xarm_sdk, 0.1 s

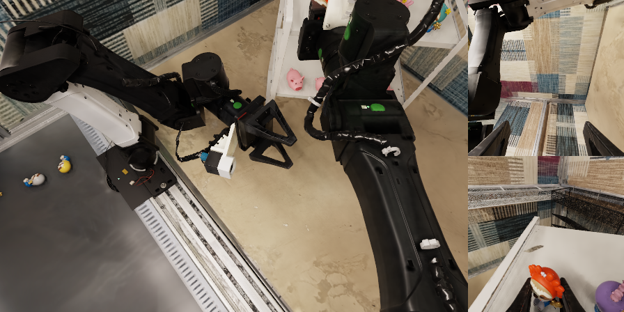R 359 161 360, 58 80 -13, 81 -58 1, 29. L 187 37 245, 9 -99 13, 3 -12 -99, 73. Camera -22 -80 700, 27 33 -91, 78 -63 0
right.set_servo_cartesian([359.4, 160.6, 359.8, 175.2, -82.2, 59.1])
right.set_gripper_position(263)
left.set_servo_cartesian([187.0, 37.3, 244.5, -82.8, 1.1, -174.7])
left.set_gripper_position(663)

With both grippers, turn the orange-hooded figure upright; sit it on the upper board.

right.set_servo_cartesian([358.8, 164.5, 351.3, 176.5, -81.0, 58.3])
right.set_gripper_position(228)
left.set_servo_cartesian([187.1, 37.2, 244.5, -82.8, 1.1, -174.7])
left.set_gripper_position(668)
